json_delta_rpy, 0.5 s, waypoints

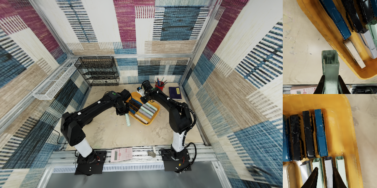R 420 -85 119, 34 32 -88, 67 -75 -2, 26. L 276 61 141, 3 -15 -99, 26 -95 16, 20. Camera -49 -65 794, 63 0 -78, -2 -100 -1

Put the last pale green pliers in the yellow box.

{"right": {"position": {"x": -23.0, "y": -65.7, "z": 10.3}, "rotation": {"roll": -1.1, "pitch": -3.2, "yaw": -6.7}}, "left": {"position": {"x": 21.3, "y": -57.5, "z": 3.5}, "rotation": {"roll": 1.7, "pitch": 0.4, "yaw": 20.5}, "grip": 0.00}}
